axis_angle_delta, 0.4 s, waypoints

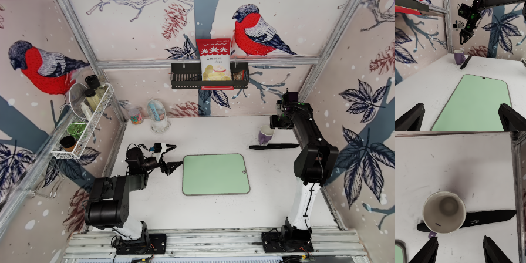R 513 -365 169, 41 -7 -91, -7 -100 4, 52. L 329 161 193, 36 -93 -3, -93 -36 -2, 87. Camera -119 58 895, 64 1 -77, -1 -100 -2

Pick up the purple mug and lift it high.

right position: 0.3 0.1 0.6; rotation: 0.84 -0.11 0.53 2.7; gripper: 5.2
left position: 0.2 0.2 1.0; rotation: 0.10 -0.98 0.20 4.7; gripper: 8.9
